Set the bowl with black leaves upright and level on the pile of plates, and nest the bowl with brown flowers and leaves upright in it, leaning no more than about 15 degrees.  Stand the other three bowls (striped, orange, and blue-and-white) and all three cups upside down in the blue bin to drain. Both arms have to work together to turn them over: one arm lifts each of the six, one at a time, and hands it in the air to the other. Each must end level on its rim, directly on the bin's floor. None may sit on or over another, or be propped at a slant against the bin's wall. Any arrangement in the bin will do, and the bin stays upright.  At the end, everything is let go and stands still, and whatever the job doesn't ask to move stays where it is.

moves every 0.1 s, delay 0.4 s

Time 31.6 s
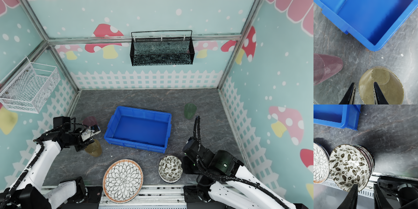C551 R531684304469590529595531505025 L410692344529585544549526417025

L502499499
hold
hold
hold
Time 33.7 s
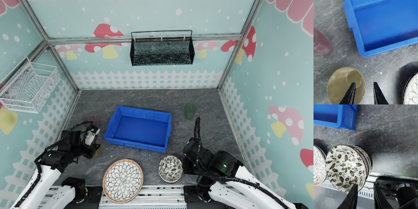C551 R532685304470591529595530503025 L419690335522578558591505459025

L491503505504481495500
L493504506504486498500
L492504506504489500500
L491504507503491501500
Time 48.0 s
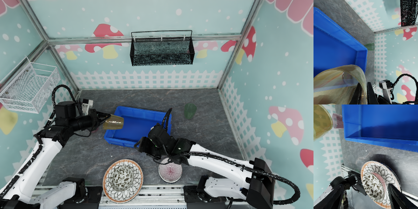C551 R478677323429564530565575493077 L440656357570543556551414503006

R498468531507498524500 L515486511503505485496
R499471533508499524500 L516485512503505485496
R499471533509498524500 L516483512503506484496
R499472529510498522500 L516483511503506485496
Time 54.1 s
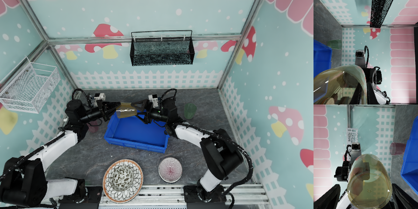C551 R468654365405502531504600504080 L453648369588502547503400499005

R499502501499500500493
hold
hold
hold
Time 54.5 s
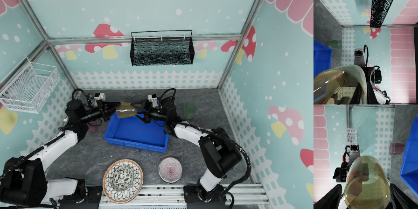C551 R467655366405503530504600503072 L453648369588502547503400499005

R500498500500500501489
R500498500500500501489
R501499500500500500494
R501499500500500500494
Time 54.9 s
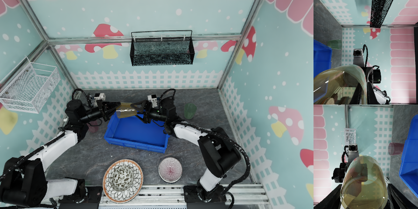C551 R467656366405504530505600502068 L453648369588502547503400499005

R500499500500500500494
R501499500500500500504
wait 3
L500500500500500500520
L500500500500500500520
L500500500500500500514
R500498500
R500498500
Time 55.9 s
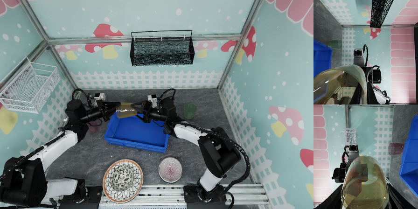C551 R467656366405504530505600502063 L453648369588502547503400500007

R501497500
R502498501501501499500 L492501495500497500500
R504499501501502497500 L483501490502495500500
R509500501501505493500 L473504485503491502500
R513499501502507490500 L464508483503488505500
R517500502502509486500 L465513488503487510500
R519503504502511484500 L469520494501488514500
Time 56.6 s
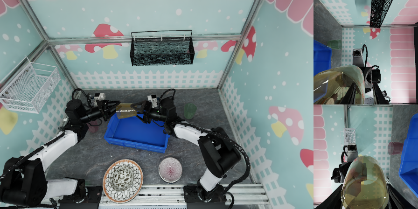C551 R467656366405505530506600501063 L453647369588502548503400499024

R521505506502511482500 L474532499498489517500
R522509506502511481500 L475538503495488519500
R523510506502511480500 L476537504496488521500
R523511505502511479500 L476532504497489523500
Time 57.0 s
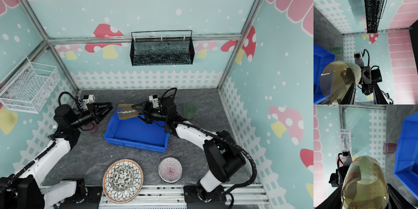C551 R469656365406513533514599501063 L443645364582502557508401491024

R524510504502510478500 L476527505499490524500
R524509503502509478500 L475526505499490526500
R524509503502508478500 L475527505498491527500
R524510502502508477500 L474528505496491528500
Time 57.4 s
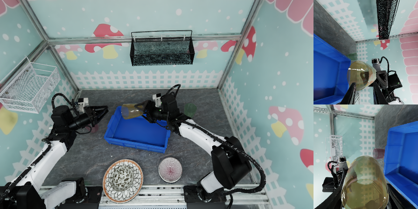C551 R474658366413528541530595500063 L436653365574516566526404495024

R525510501502508477500 L474529505495492528500
R525509500502507477500 L473532505494493528500
R523508499502506477500 L474534504493494528500
R522508498501505476500 L474532503493494529500
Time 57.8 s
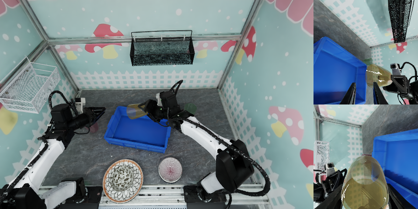C551 R481660369425545549550586498063 L429659368560533573551414497024

R522509499501504476500 L475529502493495529500
R522513499500504475500 L474527502493496529500
R523518500499504474500 L476527502492498529500
R522522499498504474500 L476528501491498529500
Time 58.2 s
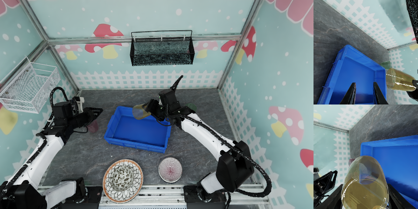C551 R486661369437556553564577496063 L422665370547548574570428502024

R522522499497503474500 L476527501490499528500
R523520499497503474500 L476527500489500528500
R522519500497503474500 L476527501489500528500
R522520500497503473500 L476528500488501528500
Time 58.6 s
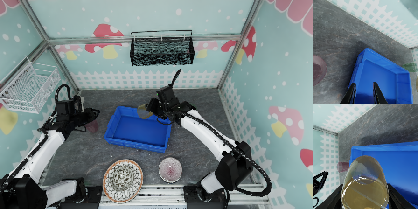C551 R492661370452567557579561495063 L415672373527563573588453509024

R519524499497503475500 L479529499488501525500
R516525499496502478500 L481527499489500521500
R515524499496502481500 L484524498490500517500
R512519499497502485500 L487517497492500513500
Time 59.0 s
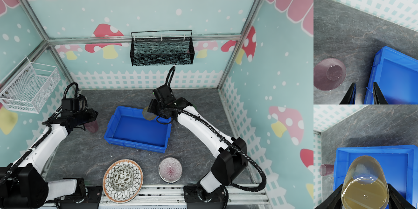C551 R496664371466575557589546492063 L410677375512572568596474510024

R509514499498502488500 L491514497493500509500
R507512498498501491500 L494513497493499506500
R506511499498501492500 L496514497493499504500
R506512499498501492500 L498515496493499503500
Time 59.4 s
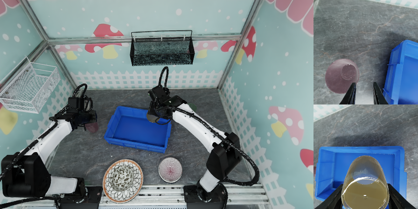C551 R499669371479581555595531490063 L405685376499579561599494510024

R506512499497501492500 L498515495493499502500
R505512499497501492500 L498515495493499502500
R505511498498501493500 L498512495494499502500
R505510497498501493500 L498509495495499502500
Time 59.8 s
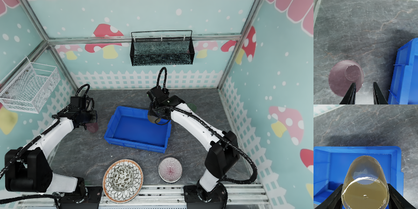C551 R500671371483582554596526490063 L404688377495581558599499510024

R506509497498501493500 L498506494496499501500
R506509497498501494500 L498505494496499501500
R506509498499501494500 L498506494496499501500
R506508498499501494500 L498506494496499501500
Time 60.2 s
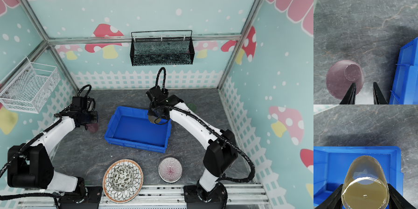C551 R499672372485583553596525489063 L404690378495583556599500510024

R505508498499501495500 L499506494496499501500
R504508497498500496500 L499505495497499501500
R503505498499500497500 L499502497
R502503498
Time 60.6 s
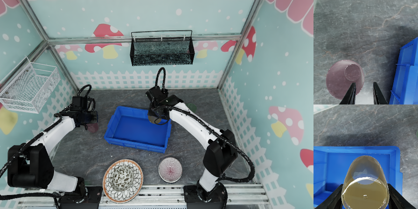C551 R500672372486583554597523489063 L404690377494583555599500510024

R501503499
R500503499
R500502499
R500502499
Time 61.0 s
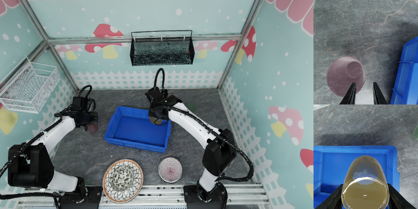C551 R501673371489584553597520488063 L403691376493585553599501511024

R500502499
hold
hold
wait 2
R498506502498500500500 L501507502499500500500
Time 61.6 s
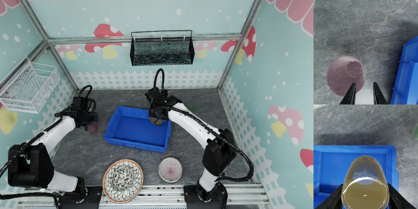C551 R501674371490584553598519488063 L403691376493585553599502511024

R497513503496500499500 L501514504497500500500
R496524506494500497500 L500521505495500500500
R496530507492500496500 L500522507495500500500
R497531509492501496500 L499518508496499500500
R499530511493502497500 L499515509496499500500
R500526512494502498500 L499513508
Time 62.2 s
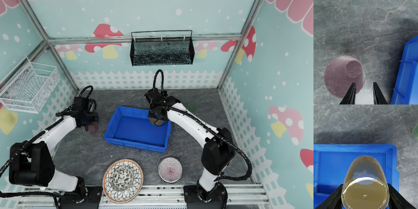C551 R501678371492586550598516488063 L403696376493587549599502510024

R500522513495502498500 L498512506498500500500
R500511513497502500500 L498509503
R500508513498502501500 L498505502499500500492
R501507511498502501500 L499501502500500500492
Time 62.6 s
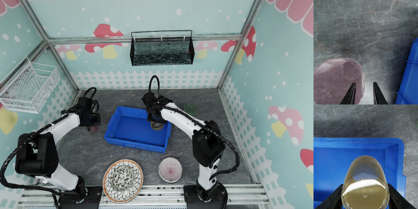C551 R500690372499591542599507487063 L403701378493590544599503511024

R501507510498502501500 L499499502
R500508509498502501500 L498501501500500500493
R500507508498502501500 L498501500500500500493
R500504509 L498502500
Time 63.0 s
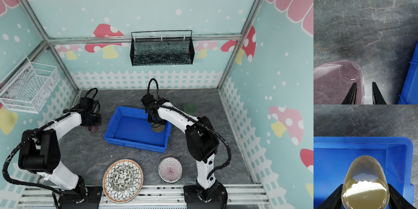C551 R501697374503593537599503485063 L403704378493591542599503511018

R500502509499502502500
R500502508 L500501500500500500491
R500503508498502501500 L500502500500500500491
R500504507 L500501499
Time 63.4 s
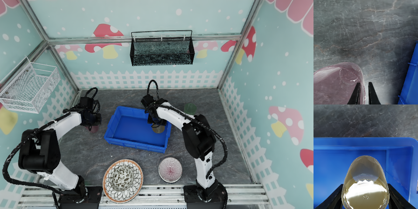C551 R501702375505594534599500484063 L403703379493590542599503511009

R500502506
R502501503
R502500503
R502500503
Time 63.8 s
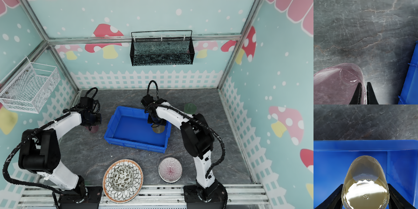C551 R501703376506594534599500483063 L403703379493590542599503511005

R502500503
R502500503
R502500502
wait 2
R500500498
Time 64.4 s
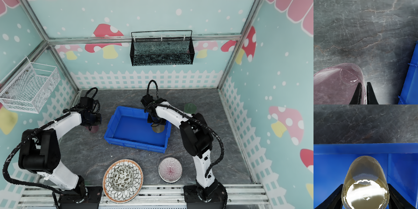C551 R501704377506594534599500483063 L403703379493590542599503511005

R500500498
hold
hold
R500500499499500500514
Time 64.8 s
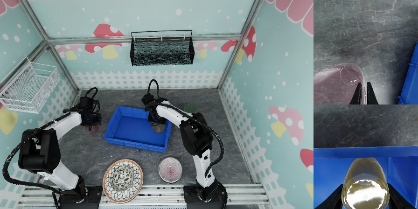C551 R502704378505594533598501482063 L403703379493590543599503511005

R500500499499500500510
R500500500500500500506
hold
hold
hold
